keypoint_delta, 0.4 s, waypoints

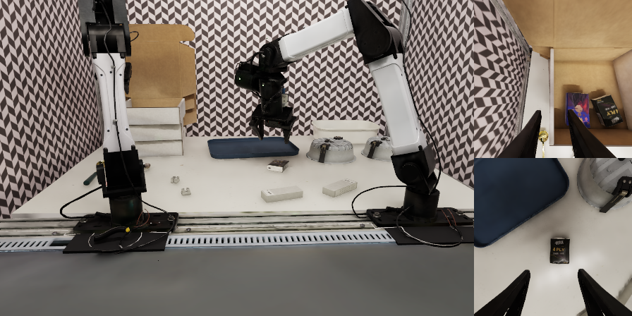R 106 240 954, 12 92 38, 92 5 -40, 68. L -378 122 1111, -5 77 64, 100 0 8, 36. Camera 340, 0 30 95, 100 0 0

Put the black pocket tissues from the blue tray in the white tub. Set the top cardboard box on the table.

R506508498509504498516495492 L500500500505500500496500499
